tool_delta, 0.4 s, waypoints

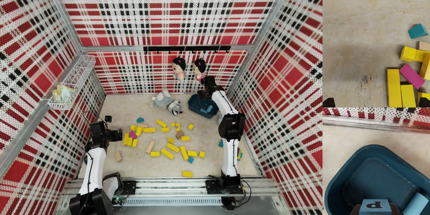R 305 739 709, -3 81 59, 100 -2 9, 27. L -302 740 402, 0 72 70, 100 -1 0, 89. Camera 888, 0 78 63, 100 1 0

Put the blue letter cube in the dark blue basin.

R479530590501503502489 L500500500500500500501
